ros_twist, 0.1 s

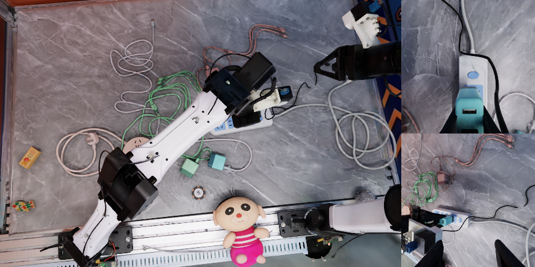R 365 -311 223, 29 46 -84, 15 -89 -43, 60. L 313 -151 87, 1 -41 -91, -100 -9 2, 25. Camera 139 5 768, 18 -2 -98, -9 -100 0

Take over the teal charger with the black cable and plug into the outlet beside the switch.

right_twist: {linear: {x: 0.000, y: 0.000, z: 0.000}, angular: {x: 0.00, y: 0.00, z: 0.00}}
right_gripper: {position: 0.060}
left_twist: {linear: {x: 0.000, y: 0.000, z: -0.014}, angular: {x: 0.02, y: 0.02, z: 0.00}}
left_gripper: {position: 0.000}
